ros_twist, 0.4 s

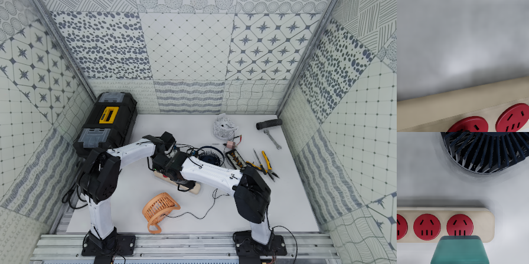R 238 -10 125, 31 -15 -94, -40 -92 1, 39. L 295 72 44, -15 -30 -94, -36 -87 34, 0. Camera -100 -50 884, 62 0 -78, 0 -100 0

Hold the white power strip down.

right_twist: {linear: {x: -0.088, y: -0.091, z: -0.019}, angular: {x: 0.20, y: 0.55, z: 0.04}}
right_gripper: {position: 0.000}
left_twist: {linear: {x: 0.026, y: -0.035, z: 0.097}, angular: {x: -0.22, y: -0.11, z: 0.00}}
left_gripper: {position: 0.000}
